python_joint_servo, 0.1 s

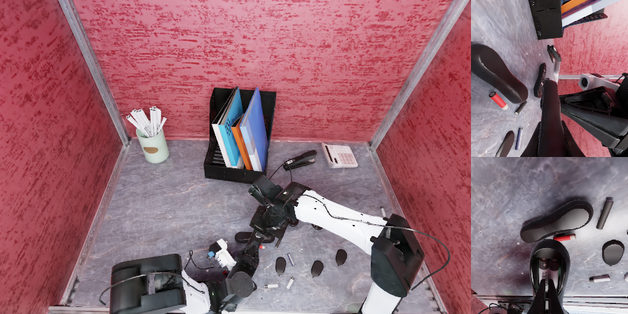R joints 46 103 82 -56 -10 75, 245 -12 113, 2 25 -97, -46 -85 -23, 3. L joints -76 95 18 58 -47 -99, 202 10 105, 87 -44 -22, 15 -18 97, 20. Camera -111 81 910, 65 -1 -76, -1 -100 1
right.servo_j([0.804, 1.804, 1.423, -0.981, -0.176, 1.307])
right.gripper.move(0.003)
left.servo_j([-1.326, 1.662, 0.321, 1.008, -0.825, -1.726])
left.gripper.move(0.020)

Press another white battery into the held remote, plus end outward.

right.servo_j([0.801, 1.841, 1.408, -0.972, -0.196, 1.309])
right.gripper.move(0.002)
left.servo_j([-1.323, 1.676, 0.323, 1.134, -0.823, -1.731])
left.gripper.move(0.000)
